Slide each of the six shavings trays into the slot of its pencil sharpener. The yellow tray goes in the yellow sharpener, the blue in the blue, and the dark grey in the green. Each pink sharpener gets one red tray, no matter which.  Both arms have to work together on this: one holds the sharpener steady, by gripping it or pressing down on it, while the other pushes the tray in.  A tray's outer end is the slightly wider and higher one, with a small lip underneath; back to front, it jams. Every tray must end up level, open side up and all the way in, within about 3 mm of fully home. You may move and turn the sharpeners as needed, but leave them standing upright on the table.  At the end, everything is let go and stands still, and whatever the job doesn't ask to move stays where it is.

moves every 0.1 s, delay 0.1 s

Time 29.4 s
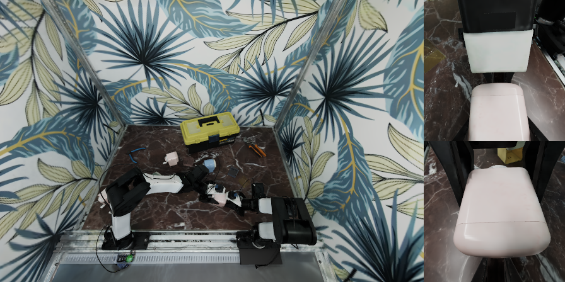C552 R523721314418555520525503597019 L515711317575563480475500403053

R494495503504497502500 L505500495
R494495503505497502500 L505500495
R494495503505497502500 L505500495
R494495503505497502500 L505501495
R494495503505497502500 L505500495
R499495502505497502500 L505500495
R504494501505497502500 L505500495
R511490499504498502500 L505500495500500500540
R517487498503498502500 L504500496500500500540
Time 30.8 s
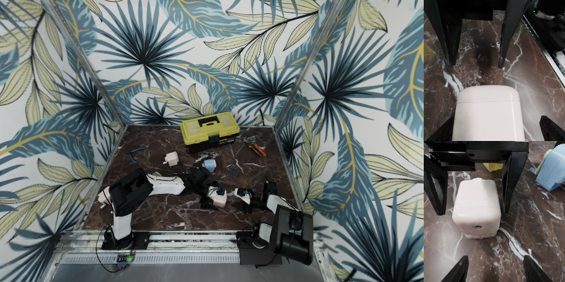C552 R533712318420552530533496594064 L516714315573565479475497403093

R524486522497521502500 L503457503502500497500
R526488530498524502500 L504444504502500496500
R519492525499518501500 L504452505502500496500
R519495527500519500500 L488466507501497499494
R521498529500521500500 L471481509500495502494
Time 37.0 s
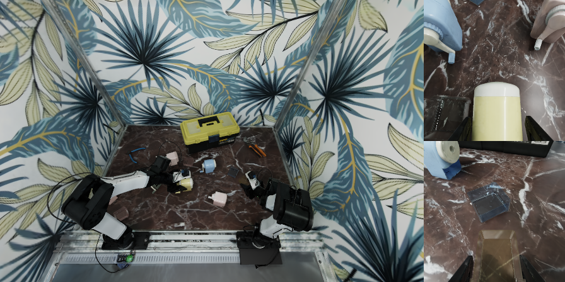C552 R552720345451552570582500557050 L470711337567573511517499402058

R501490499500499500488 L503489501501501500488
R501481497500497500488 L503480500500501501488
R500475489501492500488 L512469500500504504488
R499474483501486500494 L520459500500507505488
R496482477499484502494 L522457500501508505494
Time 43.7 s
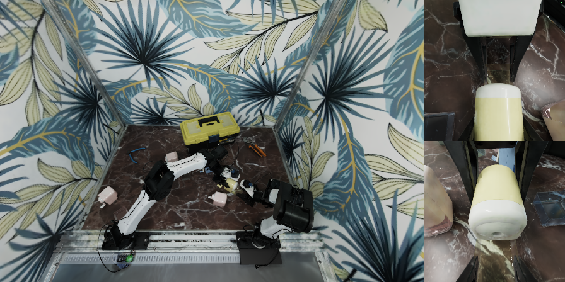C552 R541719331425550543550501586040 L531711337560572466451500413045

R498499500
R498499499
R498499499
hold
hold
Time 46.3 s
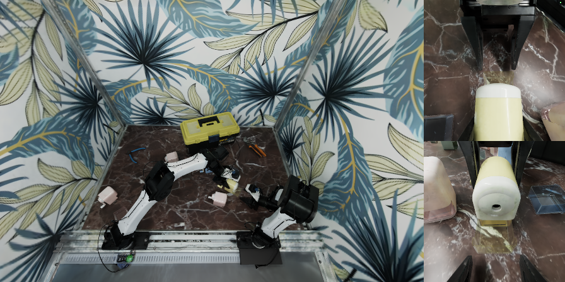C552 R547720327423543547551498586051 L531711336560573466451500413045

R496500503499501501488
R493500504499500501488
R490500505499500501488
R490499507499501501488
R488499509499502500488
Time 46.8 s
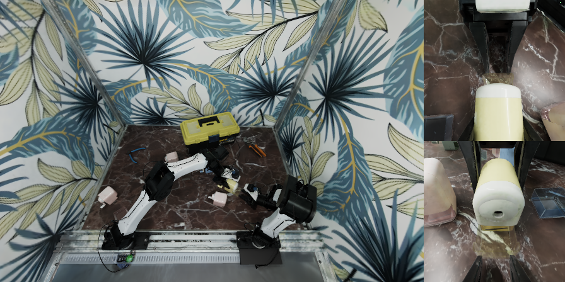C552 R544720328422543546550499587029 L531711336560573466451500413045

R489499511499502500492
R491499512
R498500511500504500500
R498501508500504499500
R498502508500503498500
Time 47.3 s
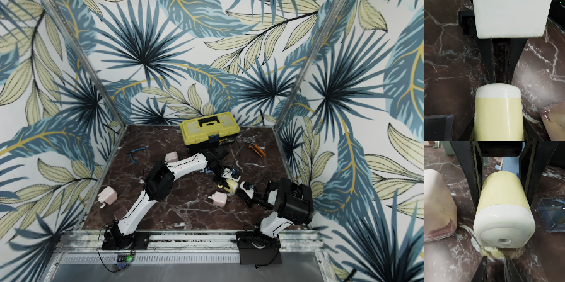C552 R539720330421541545550500587019 L531711336560573466451500413045

R496501508500502498500
R496502509500502497500
R496502509500503497500
R498502507500502497500
R500502506500502497500 L502501497
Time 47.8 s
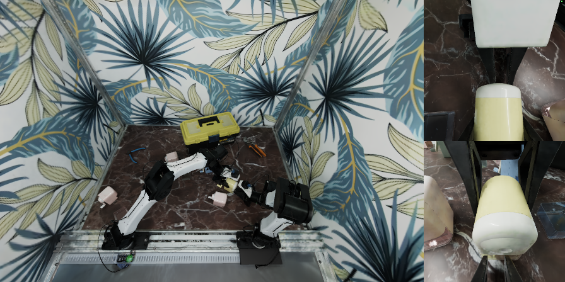C552 R537719332421541546551501586019 L530711338560573467451500413045

R501503504500502497500 L503501496
R501503504500501497500 L503501496
R501502504501501497500 L503501496
R501502504501501497500 L502501496
R501502504501500497500 L502501496
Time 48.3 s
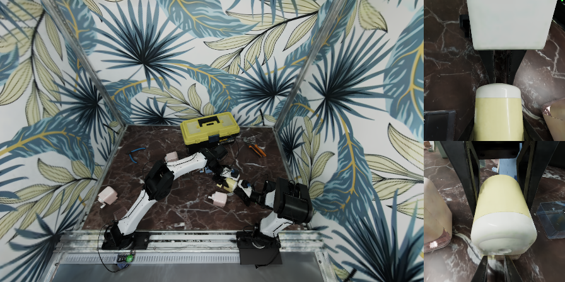C552 R537720332422542546552502586019 L530711338560573467451500413045

R501501503 L502501496
R501500503 L502501496
R501500503 L502501496
R501500503 L502501496
R501500503 L502501496
R501500503 L502501497
R500500503 L502501497
R500499503 L502501497
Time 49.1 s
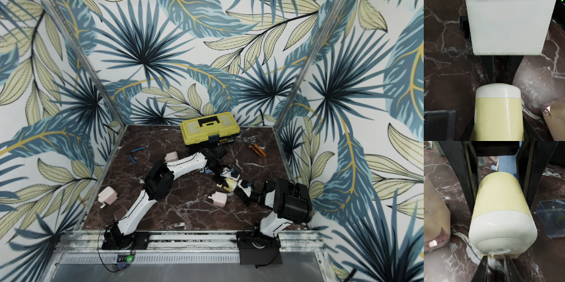C552 R537720333422543546552502586019 L530711338560573467451500413045

R500499503 L502501497
R501499503 L502501496
R505499500 L502501496
R509498498 L502501497
R516494493 L502501497500501500540
R520490489 L501500497500501500540
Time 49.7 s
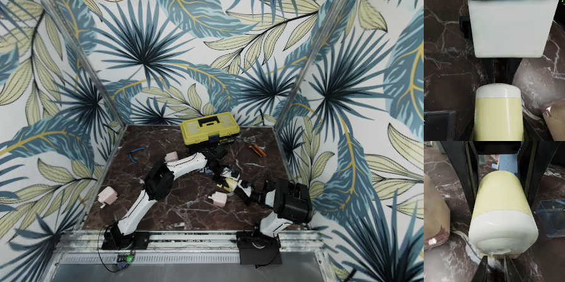C552 R538720333423544546551500586019 L531711337560573467451500413053

R520477491497500497540 L499499500500500500532
R514468492493498495540 L495493510501498499509
R507472492492498496536 L496489513501497498505
R512483497486499492515 L496480512501498498500
R517495502480500489508 L497472509
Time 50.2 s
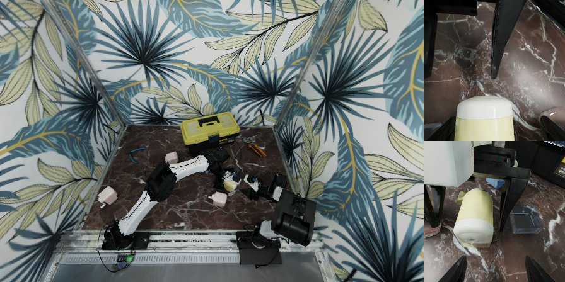C552 R547709336428549549551490586069 L532714334558574464450498414092

R525498511479501484500 L500457505
R530501516480501482500 L502444501
R522508504482501487500 L501450500
R519512501482501487500 L487460506500495498494
R516511502482501485500 L473469512499491498494
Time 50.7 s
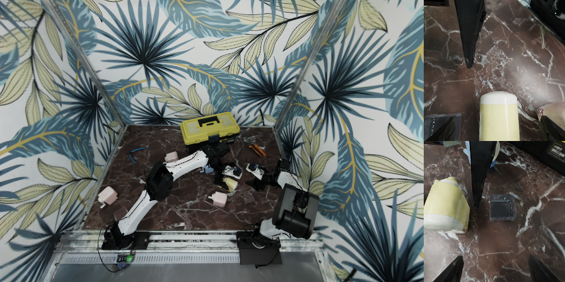C552 R555705345440569540549492587073 L532705337559573466451500413092

R513508503486501487500 L475473513500491498494
R508506505486502485500 L476472523502486494500
R502508503483503484500 L477474526503483492500
R501508501485504488500 L483478518502487494500
R494508503485505486500 L485476525504484492500
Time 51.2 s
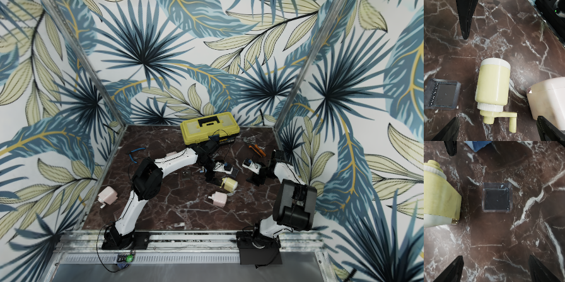C552 R556706350453583529544493590073 L519703341562573472465494407086

R487509501484506483500 L485476528505482491500
R474507505483505480500 L478480527503479492500
R471506507484506479500 L478476532504477491500
R486507503487509483500 L488474528506482491500
R491508504487510482500 L487475528506482492500
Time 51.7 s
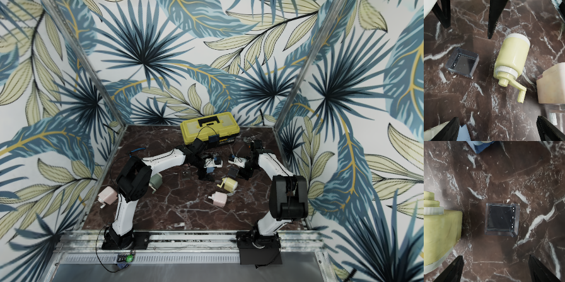C552 R543706355471594517539495592073 L509703349569571487487494401086

R491508506486509480500 L484476529506481492500
R496507506488508484500 L487479523505485493500
R499506504490506486500 L484478526506485493500
R510506499490507488500 L485480525506486494500
R511504502491506489500 L484482523505486495500
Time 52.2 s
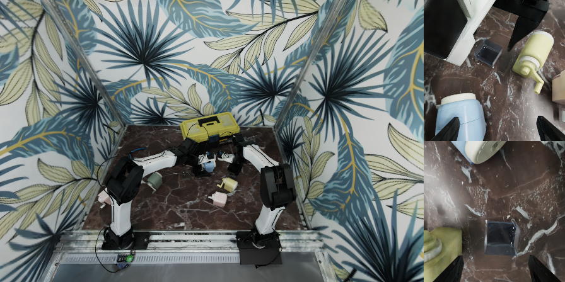C552 R535707359488599509541496591073 L502701356574567502506496400085

R509505501492505491500 L485483521505488495500
R508505497493504493500 L488482519505490496500
R509505494494503495500 L491481515505493496500
R509505494495503496500 L493480514505494496500
R508505495496503497500 L494479513506495496500
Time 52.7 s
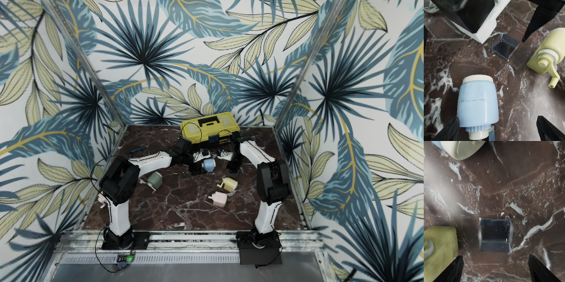C552 R536707361496600506544496590073 L496702361574567511518496402085

R508505495496503498500 L494480512506496496500
R507505496496502498500 L494480512506496496500
R507505496496502498500 L494480511505496496500
R506504498497502499500 L496480509505497496500
R504501499 L498480507505498497500
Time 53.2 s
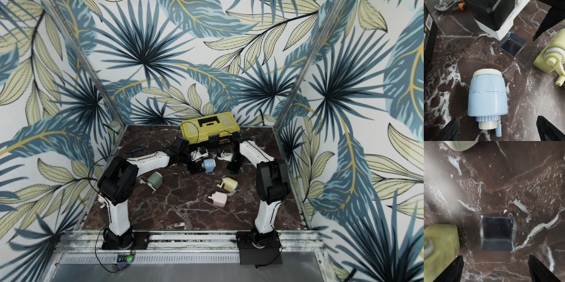C552 R536708360498600503544498590073 L493702363574566514522496403085

R502499501 L501480506506499497500
R501498501 L501480505506499497500
R500498501 L501480505505499497500
L501480505505499497500
L501482505505499497500
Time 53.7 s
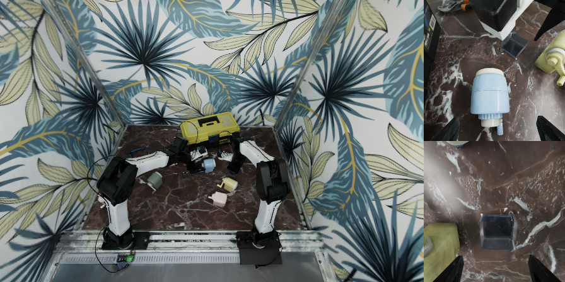C552 R537708360498600502545499589073 L493701364574565515523497403085

L501489504504499498500
L500496503
L500502501
L499504500
L499504500
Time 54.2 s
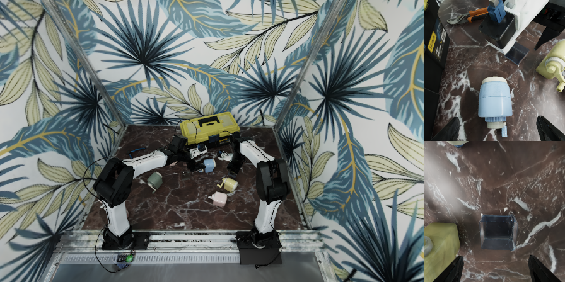C552 R537708360498600502545499589073 L493696365576562519524501403085

L499503499
L500503499
L500503499
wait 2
R500506501
R500513502500501500500
R500523502500503500500
R501532501499504500500
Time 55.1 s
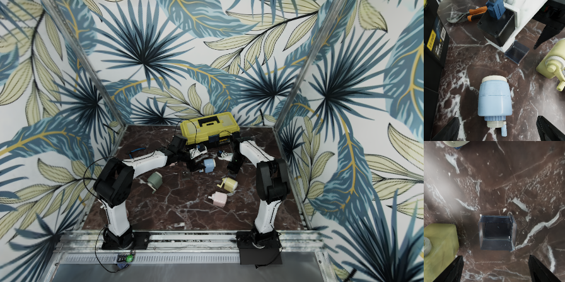C552 R537708360498600503546498589073 L493696365576563519524501403085

R501538498498503500500
R501537498498502499500
R500529498
R500522500
R501517499
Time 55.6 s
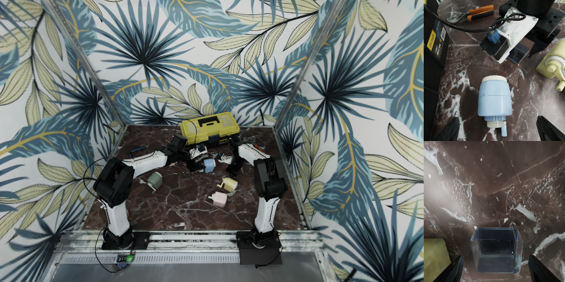C552 R537717360498600503548498588073 L493696365576563519524501403085

R501514497
R502513495
R502513494497501499500
R503513493497501499494
R502513493497500499494
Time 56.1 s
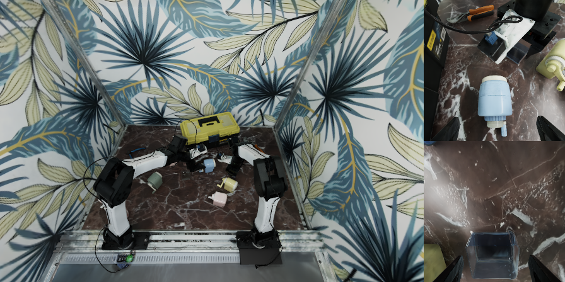C552 R537718362497600505549497587071 L493696365576563519524501403085

R502511494497500499488
R501506497498500500488
R501502499500500500488
R500500500500500500488
R501493500500502500488
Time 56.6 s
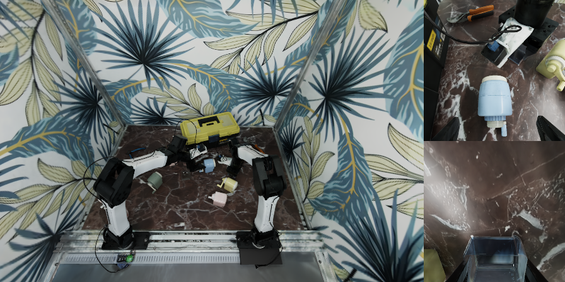C552 R537721360498600503549499587055 L493696365576563519524501403085

R501486501500505500488
R503481505500511500494
R504476508500516500494
R505475514502521500494
R506478516502523500504
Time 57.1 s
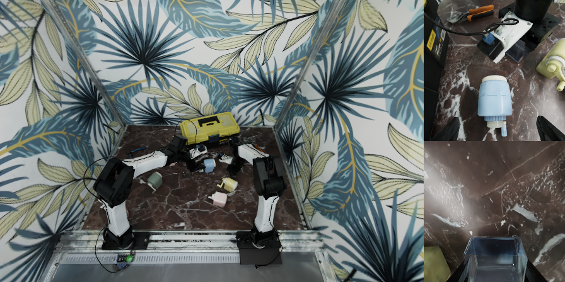C552 R538719361498600502557500582054 L493697365575563519524501403085

R507484515501525500500
R507487515500526500500
R507492514500527500500
R507494514500527499500
R507495514500527499500
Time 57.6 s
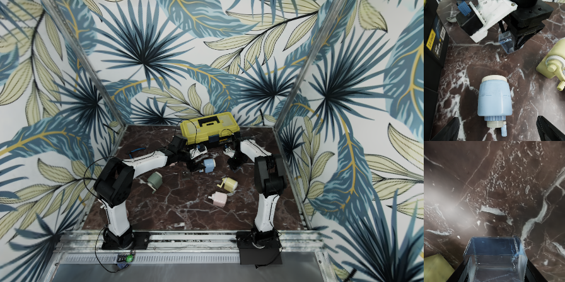C552 R540715366498600503579499561054 L493697365575563519524500403085

R507494516500527499500
R508496517501527500500
R508496517501527500500
R508499516501527500500
R507500518501527499500
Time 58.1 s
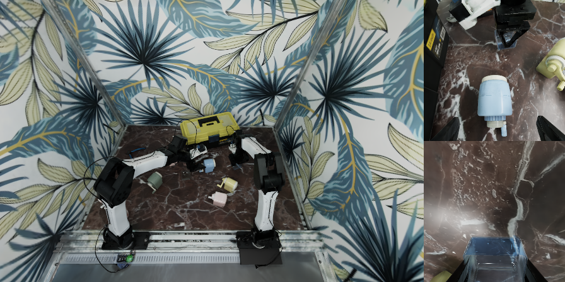C552 R543715371499600503594500533054 L493697365575563519524500403085

R505503516501524499500
R505504514501520499500
R505504511502516499500
R504500511503511499500
R503500511503507499500
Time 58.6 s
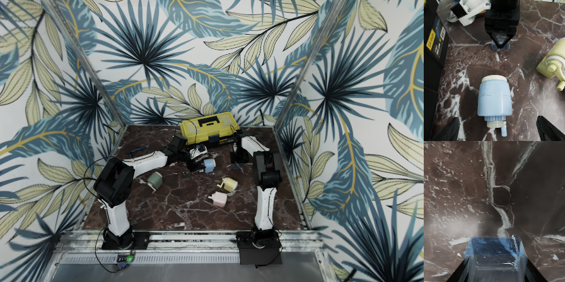C552 R544719373500600500600500507054 L493697365575563519524500403085

R502502511503505499500
R502504510503504499500
R502505510503504499500
R502502509503503499500
R502501507502502499500
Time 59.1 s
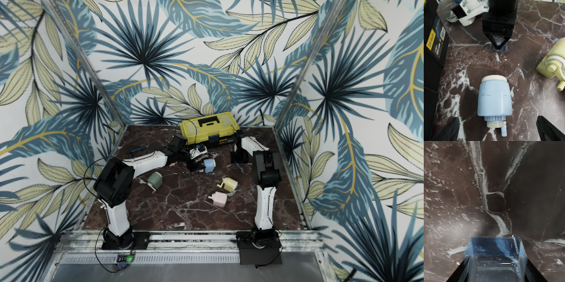C552 R544721375499600501600501502054 L493697365575563519524500403085

R503500506
R503499505
R503499505
R502499505
R502499505
R502499505
R502499504
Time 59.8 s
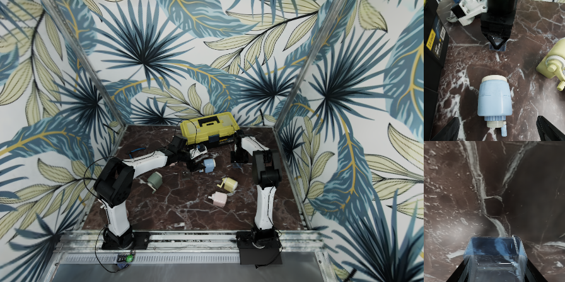C552 R544721376500600502600500501054 L493697365575563519524500403085

R501499502
hold
hold
hold
hold
R499499500500500500520 L504504502
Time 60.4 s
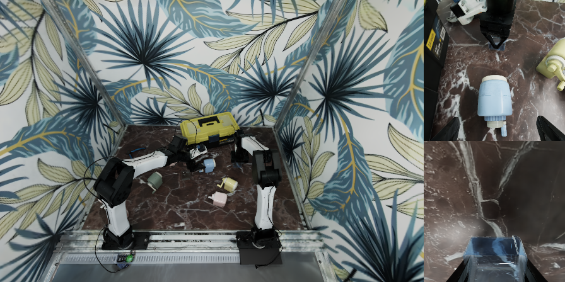C552 R545721376501600502600499501054 L493697365575563519524500403085

R499499500500500500520 L509509504
R499499500500500500513 L514515507
L518517510
R500489500 L521514511
R500478500 L522510512503500498500
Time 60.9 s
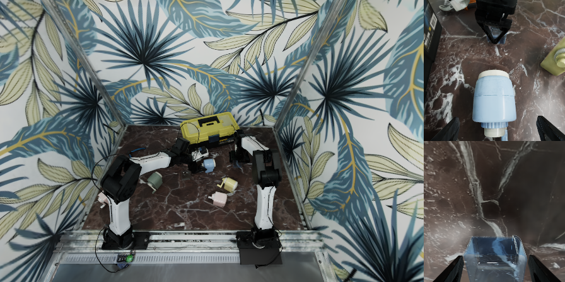C552 R545721377501600503600499500073 L496707366574565516524497403085

R500473500503495500500 L518506512504499497500
R501474497505490500500 L514504511504499497500
R502478494508484500500 L511501509504499498500
R502479495511479501500 L509499507504500498500
R501482498514476502500 L508496506504500498500
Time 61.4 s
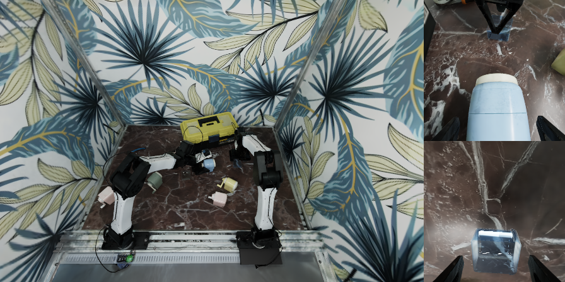C552 R545716377500600506600499508073 L499712368575564517524497403085

R499484503516474503500 L507494505503500498500
R498486504516473504500 L506493504
R496486506516472506500 L505494503
R494485506517472507500 L505494502
R493485506517472508500 L505494502
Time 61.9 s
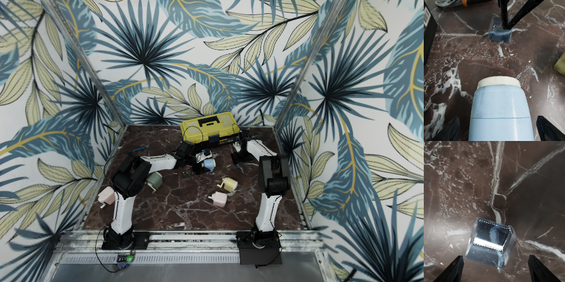C552 R547714376495598519594499534073 L500712368575563518524499403085

R492485505517471509500 L504495502502500500494
R491484505516471509500 L504495503502500500494
R491484504516471510500 L502495503501500500488
R490484503516470511500 L501497502501500500488
R490485501515470512500 L499500500500500500488
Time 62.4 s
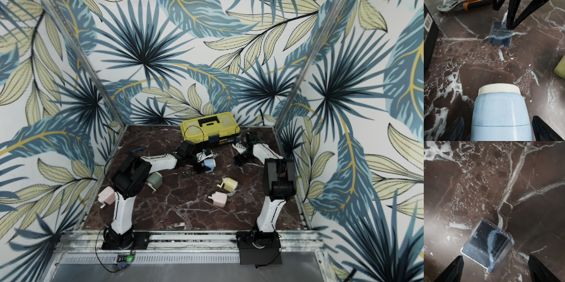C552 R548713377480594528581500559073 L501711369576563519524500403073

R489484500515470513500 L499502499500500500488
R489485499514470513500 L501493500499501500488
R488487497513470514500 L503483501499502500488
R488489496511471514500 L516479508500507500488
R488491496509472514500 L528477513500513500488
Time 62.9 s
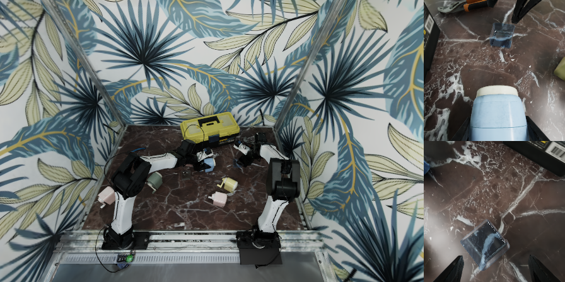C552 R549710378460586531560499580073 L502709370575563518524500403055

R487493496507476512500 L530481512501515499494
R487493494506477513500 L528499504498516500494
R488493492505479512500 L521513496496516501494
R489493493504481512500 L520519496496515501504
R490493492503485511500 L515514494496512501500
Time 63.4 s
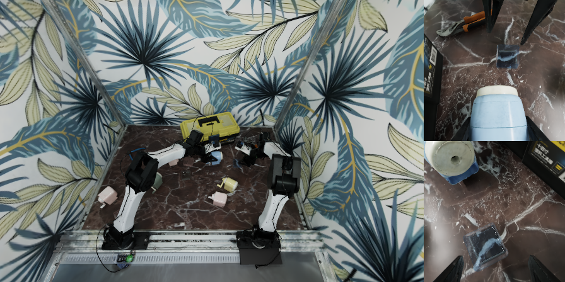C552 R549709379445580525539498592073 L513706379577563511512503401055

R491493491502484512500 L510509492497509499500
R491493491502483513500 L507504492499508498500
R492494492502483513500 L505505492499506498500
R491494490501486511500 L504505493499506498500
R491493488500483513500 L503505494498504498500
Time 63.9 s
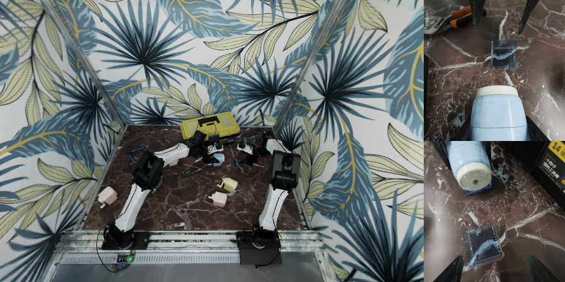C552 R549710380435574517522498597073 L516710379577564505505501400055

R492492488500480515500 L503505494498504499500
R495493489500482515500 L502505494498503499500
R497494484498486513500 L502505494498503499500
R497491482497489512500 L501505494498503499500
R496488486498492510500 L501505494498503500500
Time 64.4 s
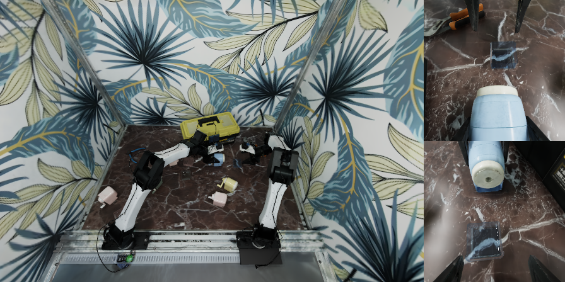C552 R551710380428569506506497600073 L516710378578563504504501400055

R494489489498495509500 L500505495
R492492489497497508500 L500505496
R491493491497498508500 L499505496
R492494493498499507500 L498505497
R492494493498500507500 L498505497
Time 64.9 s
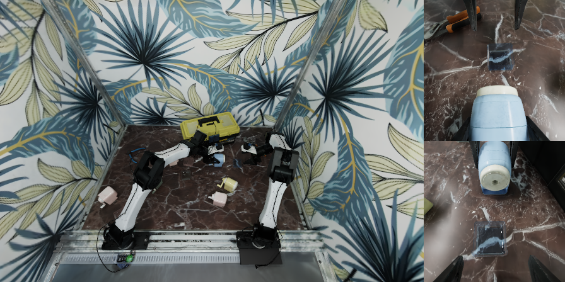C552 R552709378426567502500497600073 L517710378578562502501501400055

R492494493498500507500 L498505497
R493495494497500506500 L498505498
R495497494497500504500 L498505498
R497499495498500502500 L498505498
R498501497 L498505498
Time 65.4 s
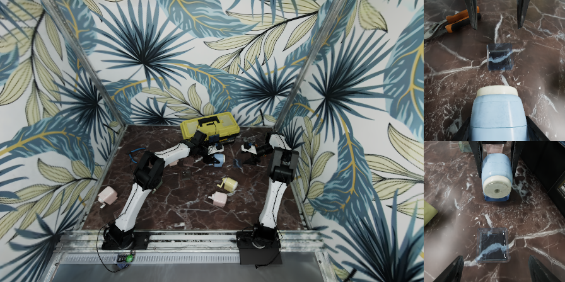C552 R550707377422563501500498600073 L517710378578562501501501400055

R499502498 L499504498
L499504499
L499503499
L499503499
L499503499
L499503499
L499503499
L499503499
L499503499
L499503499
L499503499
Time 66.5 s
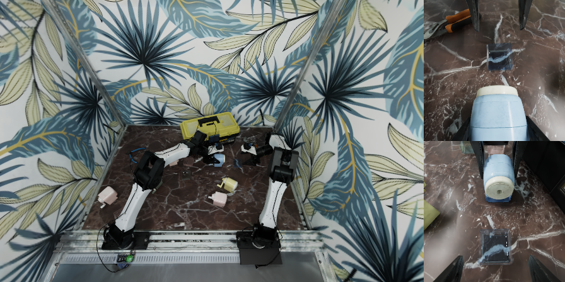C552 R550708376422562500500499600073 L517710378578562501501501400055

L499503499
L499503499
R498506500 L499503499
R494512499 L499503499
R491520499500499500500 L499503499
R489525501500498500500 L499503499
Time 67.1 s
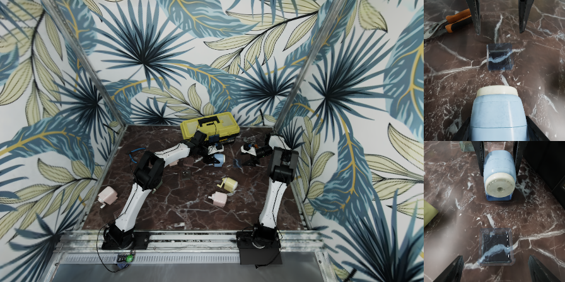C552 R550710376422562500500499600073 L517710378578562501501501400055

R489526503 L499503499
R489529503 L499502499
R492526501 L499502499
R495520501 L499502499
R496512502 L499502499
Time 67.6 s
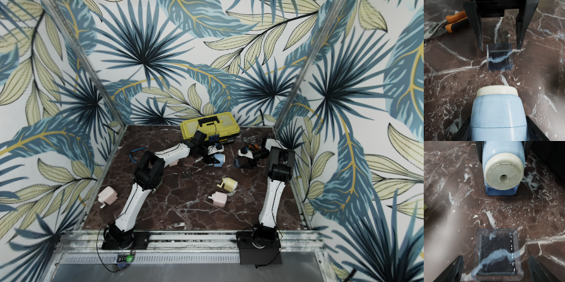C552 R547718376422562500498498600073 L517710378578562501501501400055

R496508501 L499503499
R496507500 L499503500
R495507499 L499502499
R495506499498499501494 L499502499
R495506499497499501494 L499502499
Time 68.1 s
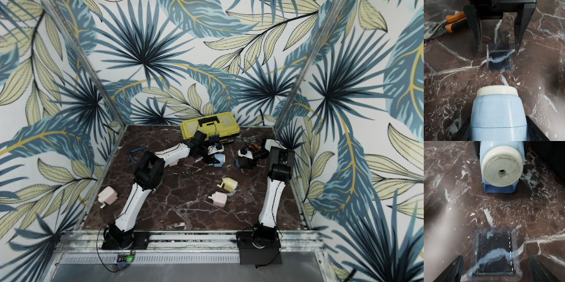C552 R547719377422563501498497600072 L517710378578562501501501400055

R496505499498499501488 L499502499
R497502500499500500488 L499502499
R499497501500500500488 L499502499
R500496502501500500488 L499502499
R499494502501500500488 L499502500
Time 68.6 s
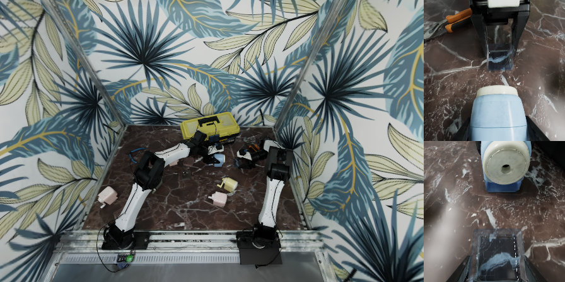C552 R546721376422562498498500600052 L517710378578562501501501400055

R498491502501500500488 L499502499
R490491502501501501488 L499502499
R484492502501501501494 L499502499
R481492503502502502494 L499502499
R485492502502502501494 L499502499
